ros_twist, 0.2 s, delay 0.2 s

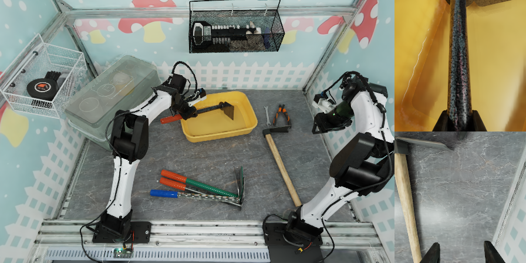R 345 -440 173, 16 3 -99, 19 -98 0, 41. L 503 58 75, 28 -48 -83, -86 -51 1, 22. Camera -123 35 829, 57 0 -82, 1 -100 0

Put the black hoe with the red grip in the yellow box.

right_twist: {linear: {x: 0.000, y: 0.000, z: 0.000}, angular: {x: 0.00, y: 0.00, z: 0.00}}
right_gripper: {position: 0.041}
left_twist: {linear: {x: -0.003, y: 0.001, z: 0.003}, angular: {x: 0.00, y: 0.01, z: 0.00}}
left_gripper: {position: 0.000}
